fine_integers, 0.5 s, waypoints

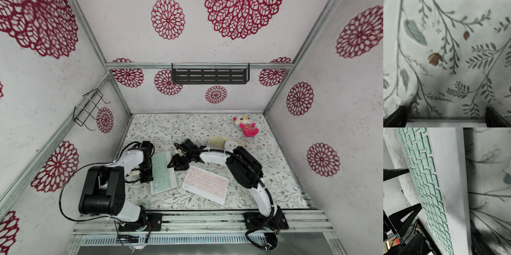R 267 171 31, -21 77 -60, 0 -61 -79, 50. L 236 319 14, -3 13 -99, 97 26 1, 85. Camera -57 60 798, 64 -1 -77, -1 -100 0
26708,17144,3103,-22178,-1150,2373,5024,23600,31941,1396,-18480,-24141,-1284,8460

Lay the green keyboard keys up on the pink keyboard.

25714,19912,6794,-20283,-2353,1973,4978,23934,30282,805,-18749,-24741,-375,8468
